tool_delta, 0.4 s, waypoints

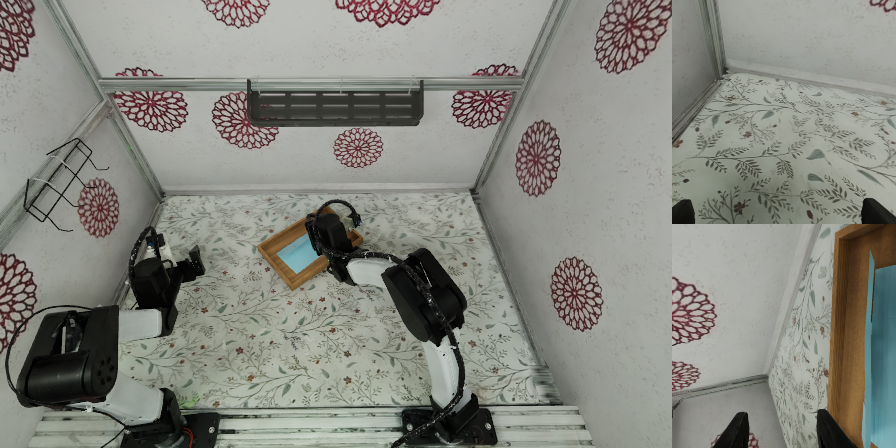R -67 741 626, -40 34 85, 23 94 -27, 41. L -426 754 527, -16 29 94, 98 -9 20, 92. Camera 875, 0 77 64, 100 0 0

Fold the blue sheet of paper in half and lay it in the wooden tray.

R511528471475499493514 L500500500500500500500
